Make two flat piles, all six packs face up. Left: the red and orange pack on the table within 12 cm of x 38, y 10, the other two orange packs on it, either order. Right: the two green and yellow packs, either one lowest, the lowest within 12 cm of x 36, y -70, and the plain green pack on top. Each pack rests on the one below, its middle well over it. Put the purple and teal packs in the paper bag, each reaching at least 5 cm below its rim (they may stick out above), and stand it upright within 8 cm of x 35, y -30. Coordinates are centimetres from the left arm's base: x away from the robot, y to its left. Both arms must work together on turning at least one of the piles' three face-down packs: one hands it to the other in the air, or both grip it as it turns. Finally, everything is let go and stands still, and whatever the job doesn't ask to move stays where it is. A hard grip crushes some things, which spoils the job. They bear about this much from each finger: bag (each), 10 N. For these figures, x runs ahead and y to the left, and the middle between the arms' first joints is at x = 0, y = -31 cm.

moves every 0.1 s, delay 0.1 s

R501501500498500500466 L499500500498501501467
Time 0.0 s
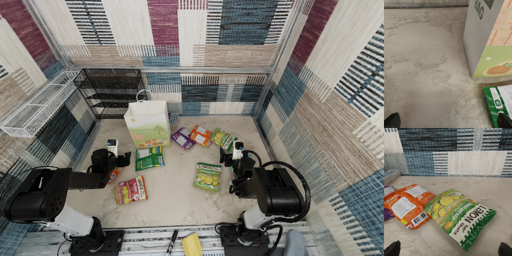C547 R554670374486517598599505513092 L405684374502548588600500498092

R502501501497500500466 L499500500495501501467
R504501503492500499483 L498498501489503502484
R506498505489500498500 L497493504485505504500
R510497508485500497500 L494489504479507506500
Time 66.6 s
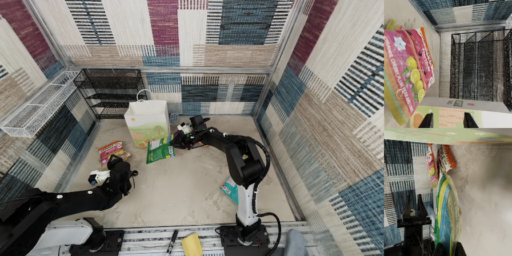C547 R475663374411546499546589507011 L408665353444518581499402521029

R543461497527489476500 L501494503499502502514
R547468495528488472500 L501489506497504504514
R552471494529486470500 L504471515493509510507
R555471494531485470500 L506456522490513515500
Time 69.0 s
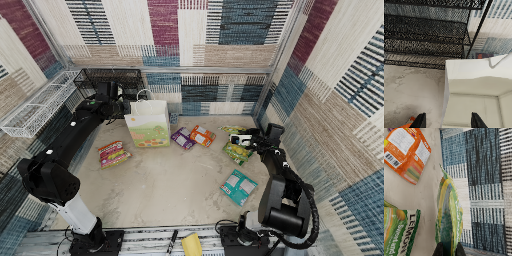C547 R565649384458537583508410544011 L420625402493561579600500510043

R512462509536493489500 L499495502
R507468506528494491500 L499495502
R502470503520495493500 L499495502
R501473501514497495500 L499495502
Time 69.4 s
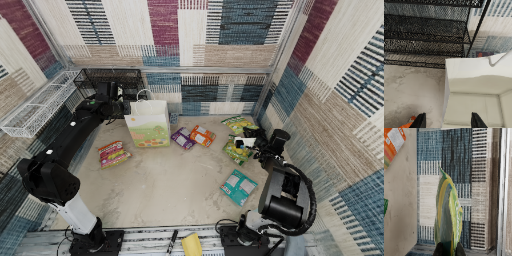C547 R569645386456516588499402518011 L420625402493562578600500509043

R500479500509498497500 L500495502
R501484500506499498500 L501495502
R501487500505500499500 L501495502
R502487500504500499500 L501496502
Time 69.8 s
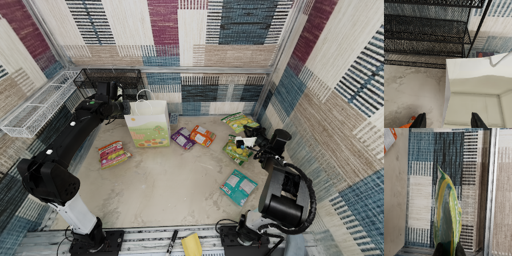C547 R569642386454511588496401511011 L419625402493562578600500509043

R502488500504500499500 L501497502
R501491500 L500498501
R500492501
R500493501
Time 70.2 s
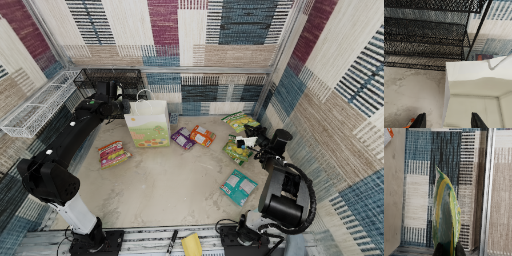C547 R569641386454509588496400508011 L419624402493560579600500509043

R500494501
R500495501
R500495501
R500495501
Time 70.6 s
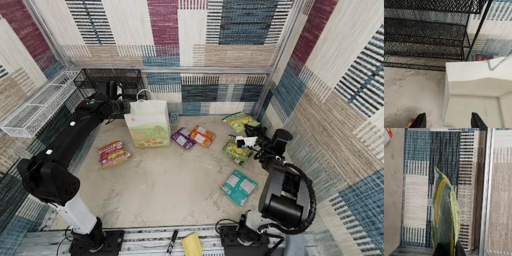C547 R569641386454509589496400508011 L419624402493560579600500509043

R500496500
R500497500
hold
hold
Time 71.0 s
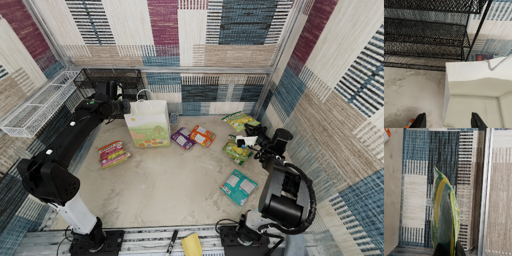C547 R569640387454509589496400507011 L419624402493560579600500509043

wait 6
R500504499 L499502502500501500500
R500507499 L497504505
R501518497 L495508511498503500500
R502529495499499500500 L493514516496504501500
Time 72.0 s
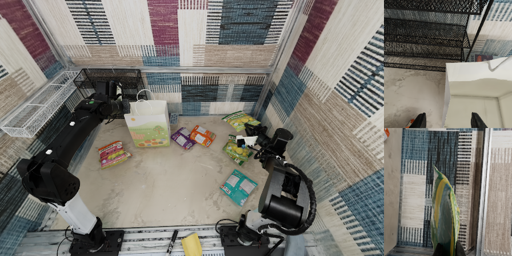C547 R569639386454508589495400506011 L419624403494560580600499509043

R503546493498498501500 L496522519491504500500
R503560492496498502500 L498530516485503500500
R503565491496497502500 L502532511482503500500
R502560490498497501500 L502534505480502500500
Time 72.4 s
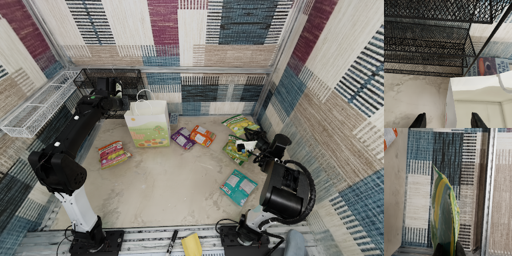C547 R570648385453508588496400506011 L417627411496563577600498507043

R502551489 L501531498481502501500
R501546487 L499528494484501501500
R500541485 L498524490487501501500
R500538485 L498519490490501501500
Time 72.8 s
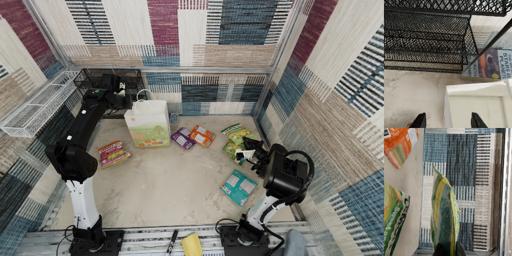C547 R572663383452508587497400508011 L417631414497572570600498506043

R500534485 L499515492492501501488
R500531486 L499513494494501501488
R499528487 L499513495494500501479
R498527488 L499514496494500501484
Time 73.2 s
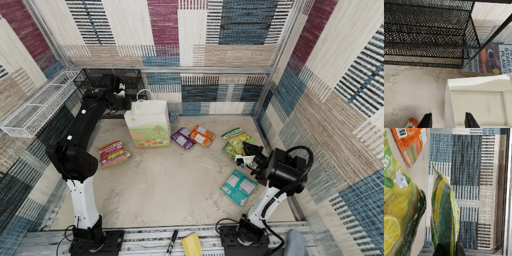C547 R574670381452507587496400505011 L417632412497574568600498506028

R497525489497499500500 L499513496495500501481
R497523489496499501500 L499509498497500501489
R496520490496499501500 L500503498
R496520491495500502500 L500502498
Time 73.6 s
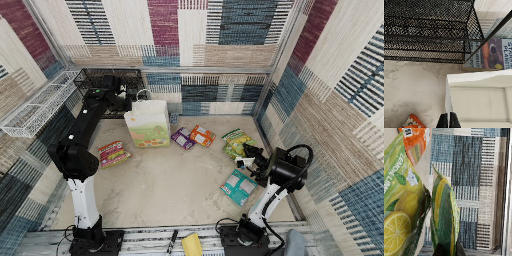C547 R574671380451505587494400503011 L417635412497576565600499506003

R496521491495500502500 L499502498
R496522492494500503500 L500502499
R496522492494500503500 L499503499
R497518493495500502500 L499502499
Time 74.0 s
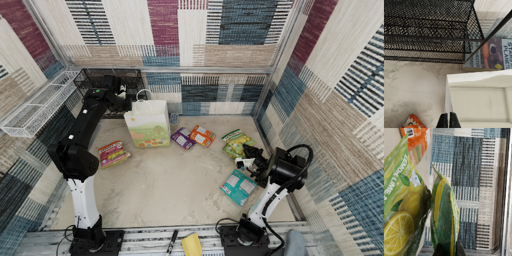C547 R574673379451506587494400503011 L417635412497576565600499506003

R498513495496500502500 L499502498
R498511496496500503500 L499502498
R498510498496500503500 L499502498
R498508498496500503500 L499502498
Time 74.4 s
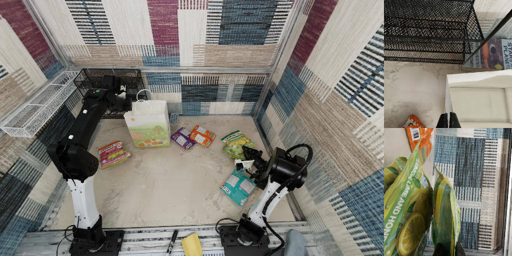C547 R573675378451506587494400504011 L417635412497576565600499505003

R499505499497500502500 L500502498
R499504500497500502500 L499502498
R500503500 L499502498
L500502498
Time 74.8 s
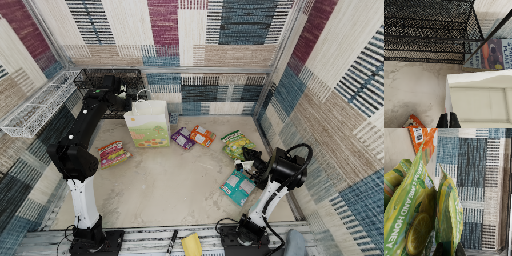C547 R573676377451508587495400506011 L417635412497576565600499505003

L500502498
L500502498
L499502498
R500498501 L499502498
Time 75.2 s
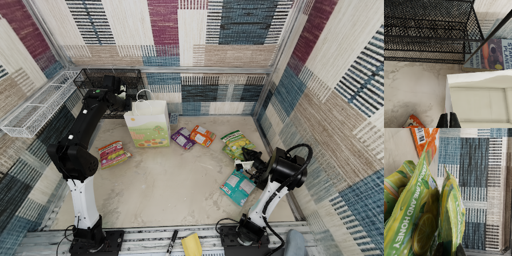C547 R573677377451509587496400508011 L417635412497576565600499505003

R500497501 L500502498
R500497501 L500502499
R500497501 L500502499
R500497501 L500502499
R500497501 L500502499
R500497501 L500502499
R501497501 L500502499
R501497501 L499502499
R501497501 L500502499
R500497501501500499519 L500497498499502500500
R501497501501500499519 L501493496499505500500
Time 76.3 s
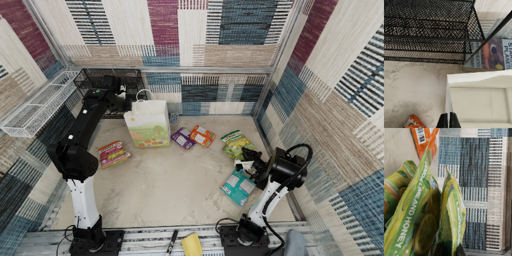C547 R573677377451509587497400508014 L417635412497576565600500506003

R501496501501500499511 L504487492499514500500
R501495501 L508481492501522500500
R502494498 L519478489503535499500
R503495496 L530476486505544497500
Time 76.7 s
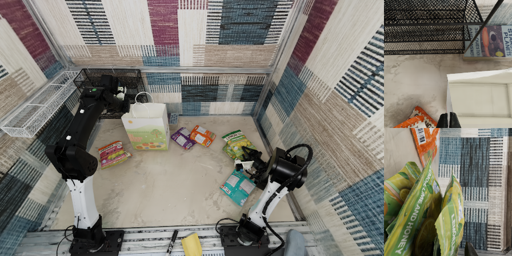C547 R573677377451509587497400509029 L416635407501580559600502496003

R506497489 L547476482507550496500
R510499482 L560475477508552495500
R510494478 L567474474509547494500
R507488478 L574472471509542493500
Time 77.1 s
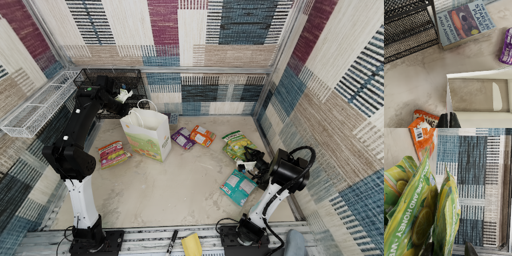C547 R576675375452508587496400507029 L423636402522583551591501459003

R502473482 L576472468509534492500
R500464485 L572472467509527492500
R499464488498498502500 L564473465509519492500
R499471490496498503500 L558473466510512492500
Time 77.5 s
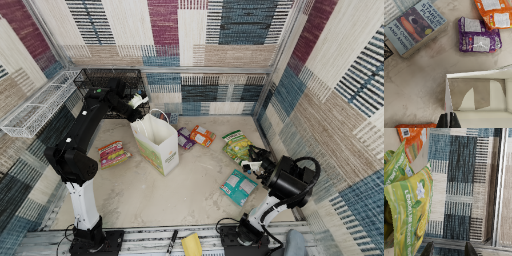C547 R578663370452506587493400503029 L443636391538584540574499433004

R501485494494499505500 L549474466511506491500
R502493497494500505500 L542474469511501491500
R502502498495500504500 L534476474511497491500
R502505499496500503500 L529478479511495491500
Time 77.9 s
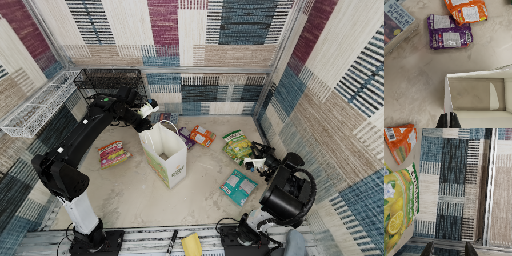C547 R578655368451507587494400504029 L456637376541584537569498428004

R503504500 L524482487511494491500
R503501500 L520485491510495492500
R503500501 L516489498509496492500
R503500501 L514492501507498493500
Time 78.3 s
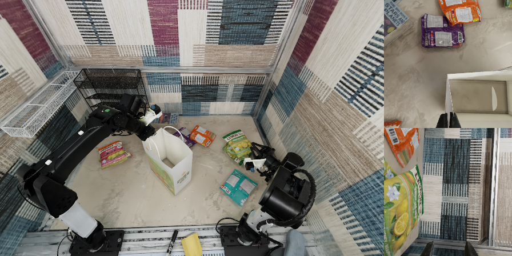C547 R578656368451508587496400507029 L460637368539582542573500431003

R502500501 L513494503506499493500
L513495503505500494500
L512495503504501494500
L512495503503501495500
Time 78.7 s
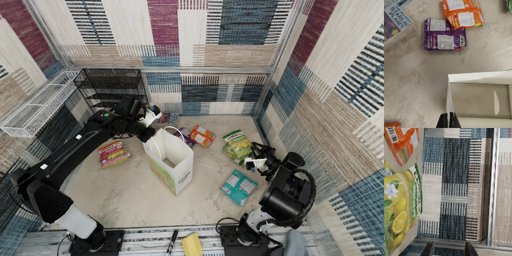C547 R578655368451508587495400507029 L460637368539580546574502433003

L512495503502501495500
L512495503502501495500
L513495503502502495500
L512495503502502495500
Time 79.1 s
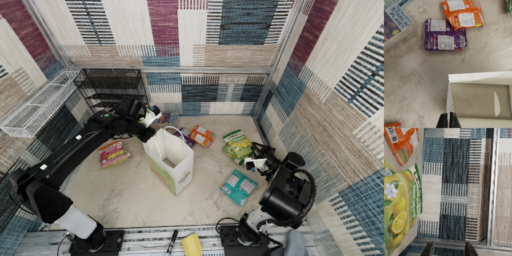C547 R578655368451508587495400506029 L460637368539579547575502434003

L512495503502502495500
L510495503502502495500
L508495503502502496500
L506495503502502496500
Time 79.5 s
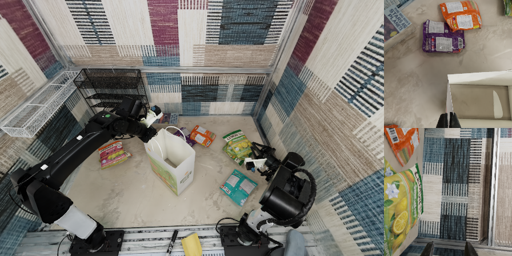C547 R578656368451508587496400507029 L462637368540579547575501434003

L505495503502501497500
L504496503502501498500
L503496503
L502496502
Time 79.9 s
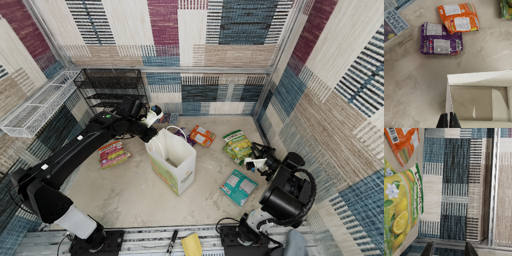C547 R578656368451508587496400507029 L463636368542578546574500433003

L501496502
L500496502
L499496502
L499496502
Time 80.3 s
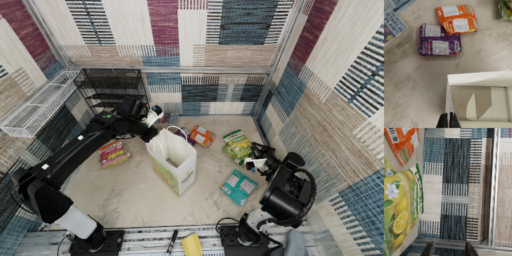C547 R578656368451508587496400507029 L464636368543577546574499432003

L499497502
L499497502
L498497502
L498497501
L498497501
L499497501
L499498501
L499497501
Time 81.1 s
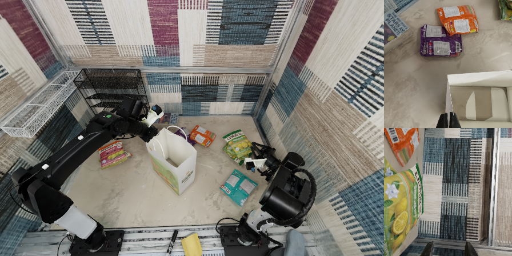C547 R578656368451508587496400507029 L464636369543577547574500433003

L500497500
L500497500
R497500501498501503523 L500497500500500499527
R494500502497501506523 L500497500500500499527
R487500505492504516511 L500498500500500499514
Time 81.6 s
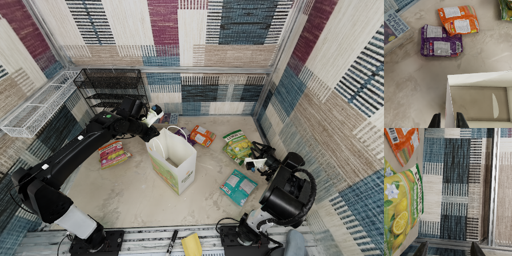C547 R578656368451508587497400507046 L464636369543577547574500433022

R480500508487506523500
R470501510482509532500 L496493496503500496500
R468499511479512538500 L493485492506500493500
R468500512477514542500 L489476486510501490500
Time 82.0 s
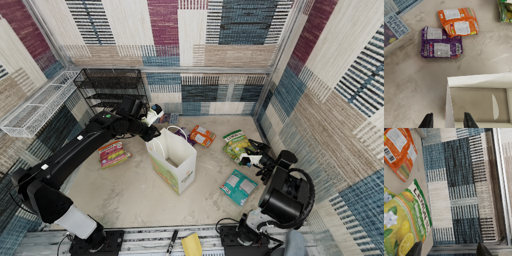C547 R571656371451509587518404520052 L464635369544576548574500433029

R472503513475516544500 L486466483513500487500
R474507513473517546500 L476460479514502486500
R474509513473517546500 L469459475513505486500
R475512512473517547500 L456465469511508488500
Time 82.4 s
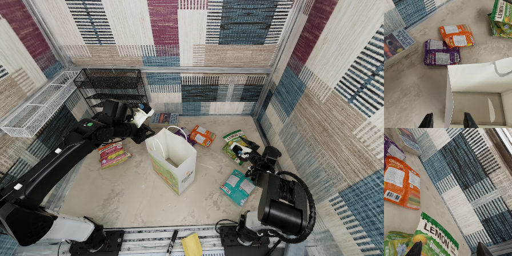C547 R559656375454512588554425539052 L457625363551564557574500433029

R475514512473518546500 L450473461510512489500
R475515512473518546500 L450487456508515491500
R475515513473518546500 L455500452506518492500
R476515515473518546500 L465512453504520492500
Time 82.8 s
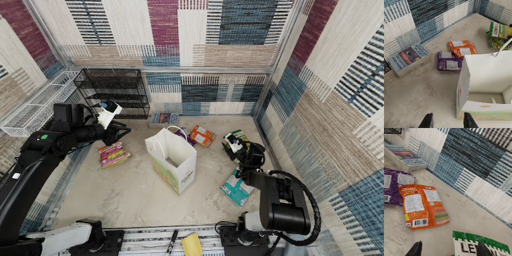C547 R547660379458519588582467547052 L436613355558549565574502432029

R476513517474518546500 L472520455502521492500
R475509518476518545500 L481524459502520491500
R474509518477518545500 L486523461502519491500
R473510517477518545500 L495521468501517491500
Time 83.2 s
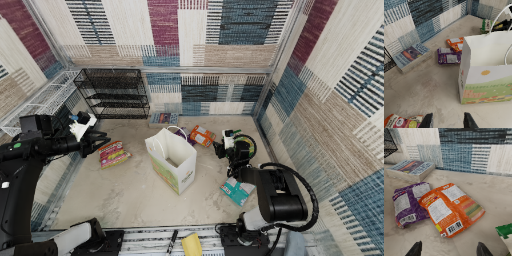C547 R537667382459529587591518537052 L421617345566544562567504426029

R472511518477517545500 L500516475500514491500
R471512517477517545500 L507508480500510492500
R470512517478517545500 L509503484500507492500
R469513517478517545500 L509501488499505492500
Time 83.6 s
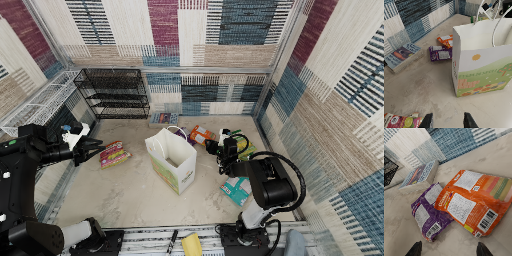C547 R527674387458536583578561513052 L418621340572541556559504420029

R468514517479516546500 L508501491497503492500
R470510517482515543500 L507501492496502492500
R472505517485514540500 L506502493496502492500
R479495514492512531500 L505502494496501493500
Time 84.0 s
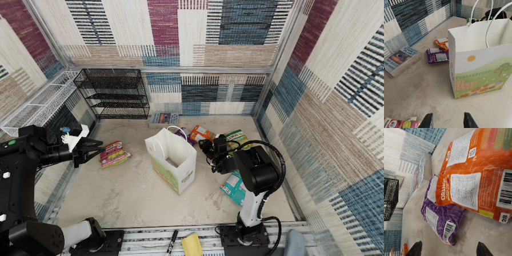C547 R517684390455543578548586481052 L419621339574539554557505418029

R484488513497510523500 L503502496497501495500
R490484510501507515500 L502501498498500497500
R494483509504504509500
R496484507506503505500
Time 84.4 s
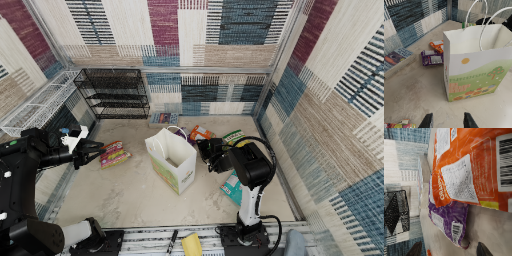C547 R513686392453542578528591468052 L420621337577537552556500417029

R496486506506502503500
R497486506506501502500
R497487505506501501500
R497488505506501501500
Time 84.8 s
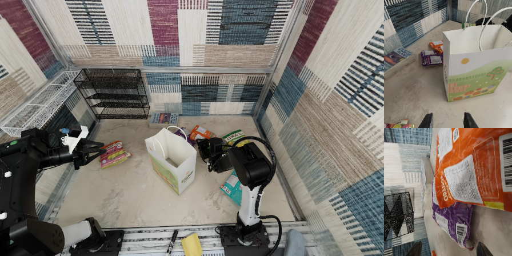C547 R513685393453540579524591468052 L420621337577537552556499417029

R497491503504501500500
R499494502
R500497501
hold
